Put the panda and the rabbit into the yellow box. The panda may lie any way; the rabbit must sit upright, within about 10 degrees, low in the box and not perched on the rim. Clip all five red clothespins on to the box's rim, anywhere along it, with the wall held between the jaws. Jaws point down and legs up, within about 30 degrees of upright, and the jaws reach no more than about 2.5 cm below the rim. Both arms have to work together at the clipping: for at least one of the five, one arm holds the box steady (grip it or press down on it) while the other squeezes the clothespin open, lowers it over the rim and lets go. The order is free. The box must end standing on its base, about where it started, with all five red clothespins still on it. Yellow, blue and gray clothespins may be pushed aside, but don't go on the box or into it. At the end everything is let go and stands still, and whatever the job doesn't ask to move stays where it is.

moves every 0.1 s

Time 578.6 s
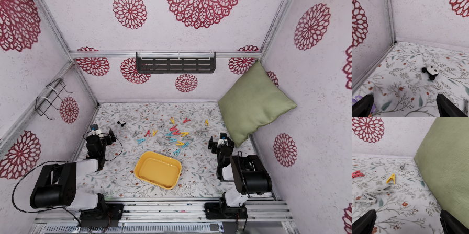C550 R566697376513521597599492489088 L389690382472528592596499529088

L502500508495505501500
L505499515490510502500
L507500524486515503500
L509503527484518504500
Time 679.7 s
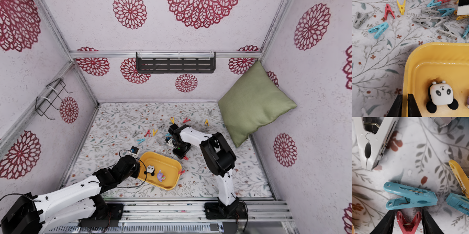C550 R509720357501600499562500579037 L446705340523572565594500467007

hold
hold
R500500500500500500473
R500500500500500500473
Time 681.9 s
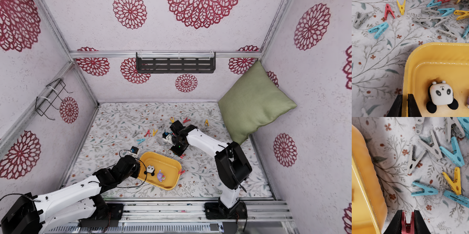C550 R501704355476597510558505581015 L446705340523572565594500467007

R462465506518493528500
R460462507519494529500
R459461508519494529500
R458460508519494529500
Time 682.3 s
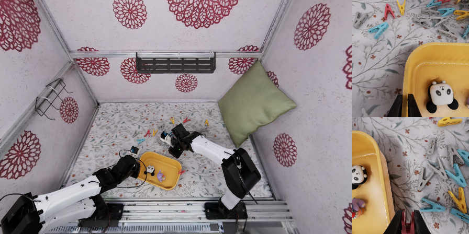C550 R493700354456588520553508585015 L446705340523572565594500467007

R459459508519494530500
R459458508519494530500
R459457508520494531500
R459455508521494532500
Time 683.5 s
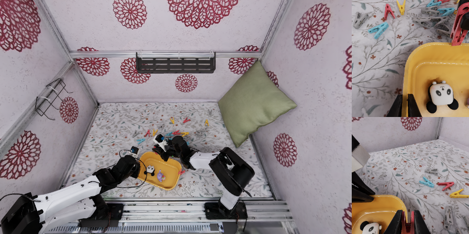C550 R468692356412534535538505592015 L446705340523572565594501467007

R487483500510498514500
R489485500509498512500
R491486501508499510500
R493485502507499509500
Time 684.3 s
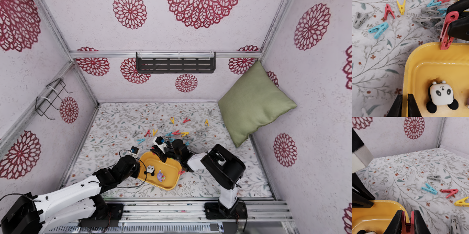C550 R465693356409525534536503593015 L446705340523572565594501467007

R497485501505500505500
R497486501504500504500
R497488501504500504500
R498491500503500503500
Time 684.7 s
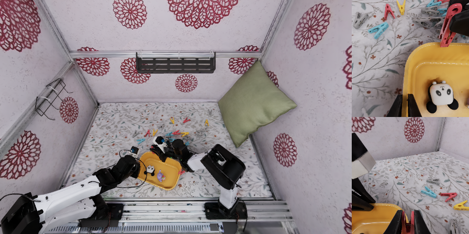C550 R465691356409521535536502593015 L446705340523572565594500467007

R499493500
R500496500
R500499500
hold
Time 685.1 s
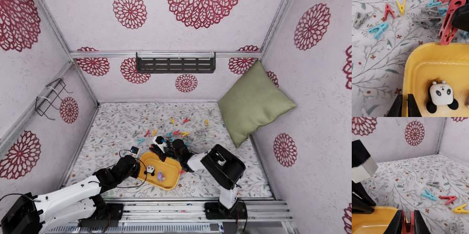C550 R465690356408519535536501593015 L446705340523572565594500467007

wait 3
R500502500
R500504499
R500506500
R500508500
R500511500
R500514500
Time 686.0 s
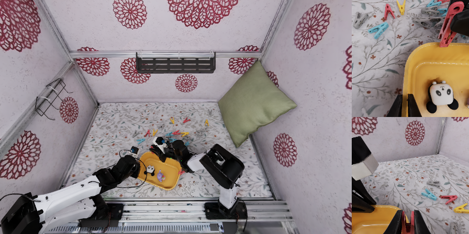C550 R465691355408519535535501593015 L446705340523572565594500467007

R500511500
R499510501
R499509501
R499508501
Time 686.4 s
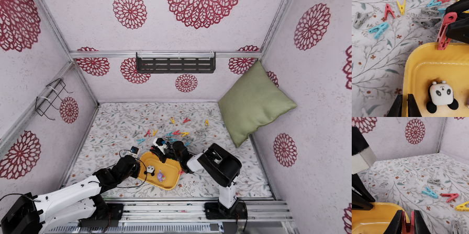C550 R465693355408519535535501593015 L446705340523572565594500467007

R499508500
R500507501
R500507501
R500507501
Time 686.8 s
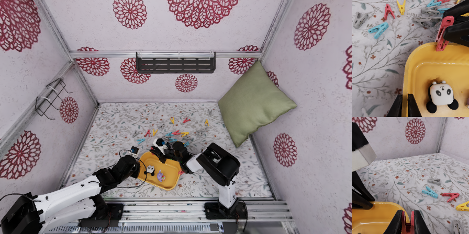C550 R465694355408519535535501594015 L446705340523572565594500467007

R500506501
R500505501
R500505501
R500505501
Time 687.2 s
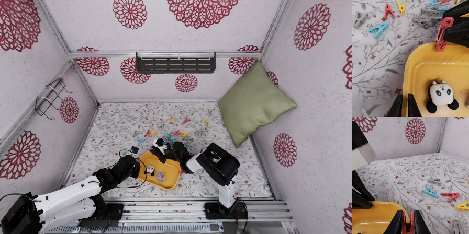C550 R464695355408519535535501594015 L446705340523572565594500467007

R500505501
R500503500
hold
hold
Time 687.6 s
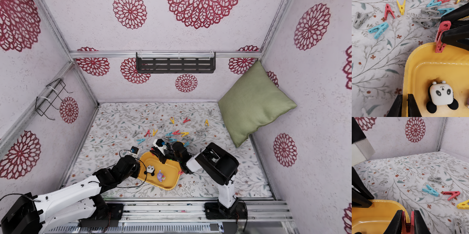C550 R465696355408520534535501594015 L446705340523572565594500467007

hold
R500500501500500500540
R500500500500500500540
R500500500500500499523
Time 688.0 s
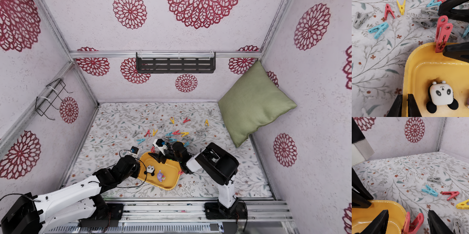C550 R465696356408519535536501593054 L446705340523572565594500467007

hold
hold
hold
hold
R506486498
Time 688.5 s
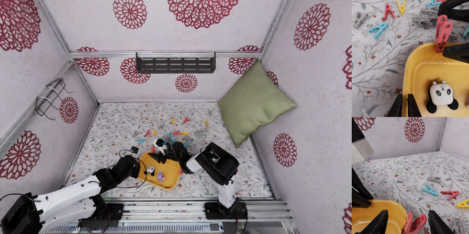C550 R465696356409520535536501593055 L446705340523572565594500467007

R512472495
R517469505498507501500
R519473515495513501500
R522493527491520500500
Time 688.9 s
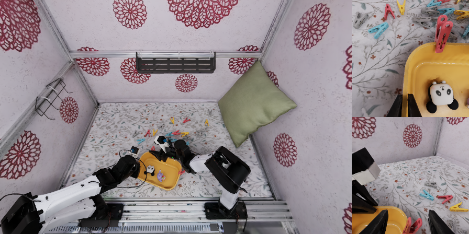C550 R467687355409518537538501592055 L446705340523572565594500467007

R525507533487524498500
R526507536487526499500
R526503537488527501500
R526498538489528502496
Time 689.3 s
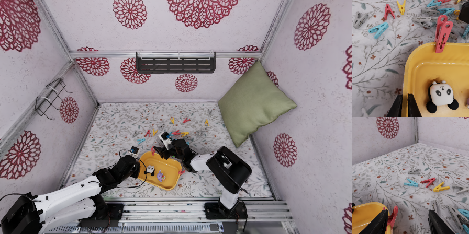C550 R474693363420529553558511581055 L446705340523572565594500467007

R525494540491528503500
R525493541491529503494
R526495540491529502500
R526499539490529502495
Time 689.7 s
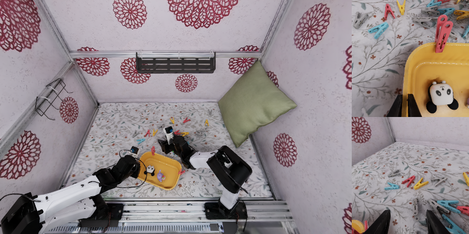C550 R479693372435534568576518563048 L446705340523572565594500467007

R527503538489529501500
R528507538489529501500
R529512537488529500500
R531514536488529500495
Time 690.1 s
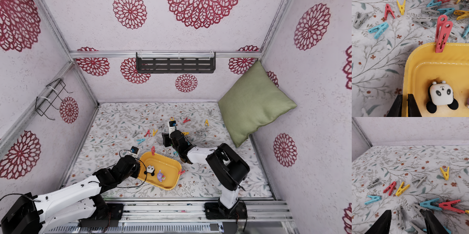C550 R486694383456542580590525536045 L446705340523572565594500467007

R531513535488529500495
R531512535488529500494
R531512534488529499500
R532513532487529499495
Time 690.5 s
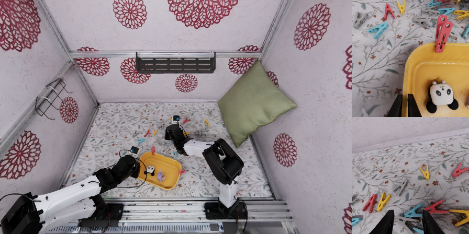C550 R492697394477550583596528510037 L446705340523572565594500467007

R533515530487529499500
R534516529487529498500
R535517528487529498500
R535517527487529498500
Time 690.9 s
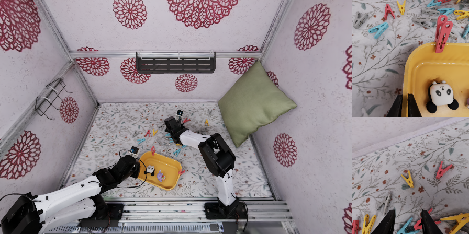C550 R498699404497560580594528483035 L446705340523572565594500467007

R536517525487529498500
R536517524486529497500
R537518522486529497500
R537519519486528496500
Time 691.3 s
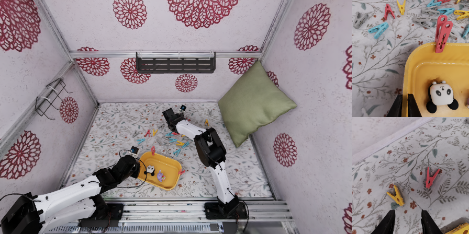C550 R504702415515568572586526457035 L446705340523572565594500467007

R536520514486525495500
R534519509487522495500
R530518503489517495500
R527516500491514495500
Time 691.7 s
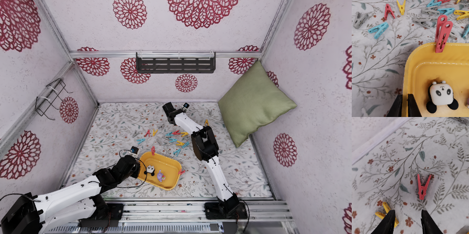C550 R509706421527574561577522440035 L446705340523572565594500467007

R524514499493511495500
R521512501495509495500
R520511502496508495500
R519509503496508495500
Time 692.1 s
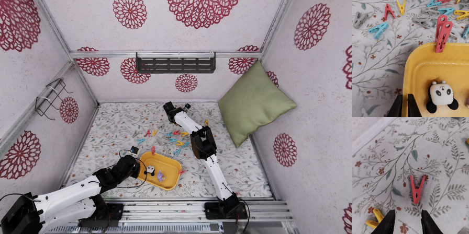C550 R511709421531576557573519434035 L446705340523572565594500467007

R518508504497507495500
R518508503497507495500
R517507500497506495500
R516505500497505495500
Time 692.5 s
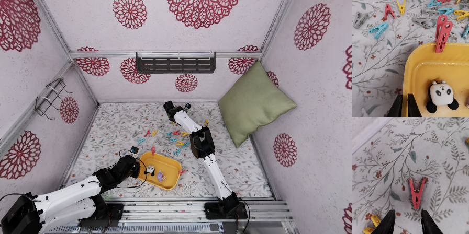C550 R512710423533577555571518432035 L446705340523572565594500467007

R515504499498504496500
R514503499499504496500
R514503499499504496500
R514503499499503496500
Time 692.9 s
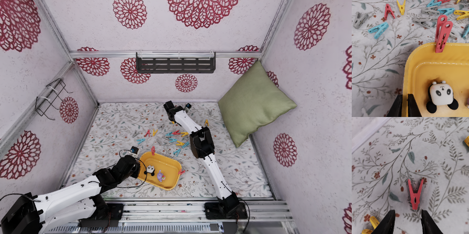C550 R513710423534577554571517431035 L446705340523572565594500467007

R512503499499503496500
R509504499499502497500
R504504498
R501504499
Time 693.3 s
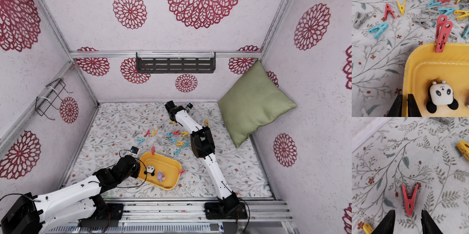C550 R516711423538576552569514429035 L446705340523572565594500467007

R499503499
R499502499
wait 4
R500505503
R501509507
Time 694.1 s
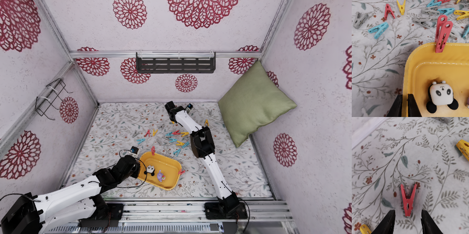C550 R516712423538577552569513429035 L446705340523572565594500467007

R502512509
R503512511
R503506512
R501498512503500502500
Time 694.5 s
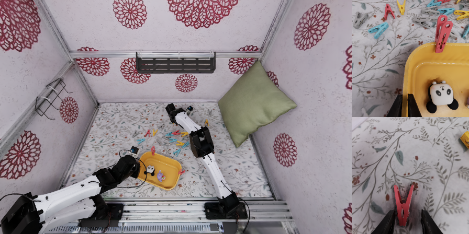C550 R518718423540577549568511428035 L446705340523572565594500467007

R500497511503499502500
R499499511503499502500
R501501510
R501503510
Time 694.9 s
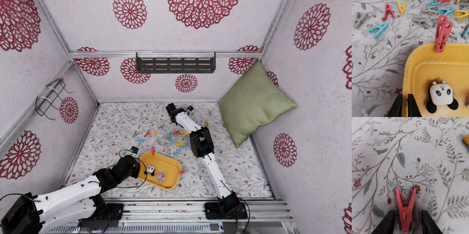C550 R518718424539577550568512428035 L446705340523572565594500467007

R502503509
R501501507
R499499506
R499499506
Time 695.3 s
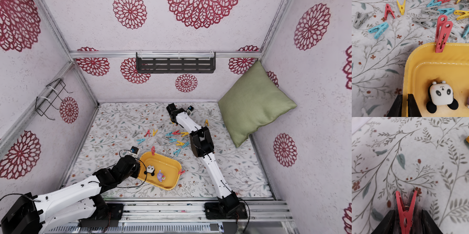C550 R518719425539577551568513428035 L446705340523572565594500467007

R499499505
R499499505
R499499505
R499499504
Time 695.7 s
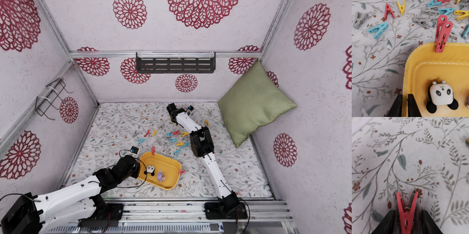C550 R519719426539576551569513428035 L446705340523572565594500467007

R499499503
R498499501
R498499501
hold
